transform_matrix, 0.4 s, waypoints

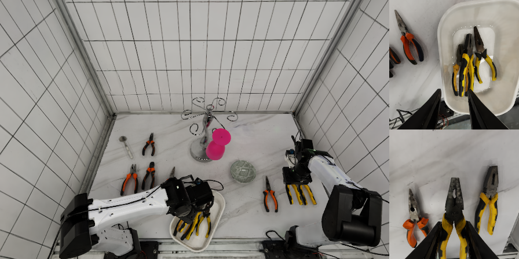R 256 -363 65, 12 -6 -99, -4 -100 6, 40. L 117 100 116, 20 -1 -98, -53 -84 -10, 44. Camera -132 57 884, 65 0 -76, -1 -100 -1
right matrix: 0.992 -0.043 0.118 0.256 -0.036 -0.997 -0.065 -0.363 0.120 0.060 -0.991 0.065; gripper: 0.040
left matrix: 0.821 -0.535 0.202 0.117 -0.543 -0.839 -0.015 0.100 0.177 -0.097 -0.979 0.116; gripper: 0.044

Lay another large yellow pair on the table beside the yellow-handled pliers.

right matrix: 0.989 -0.006 0.147 0.265 -0.001 -0.999 -0.039 -0.362 0.147 0.038 -0.988 0.038; gripper: 0.000
left matrix: 0.832 -0.508 0.222 0.103 -0.524 -0.851 0.019 0.088 0.179 -0.132 -0.975 0.120; gripper: 0.045
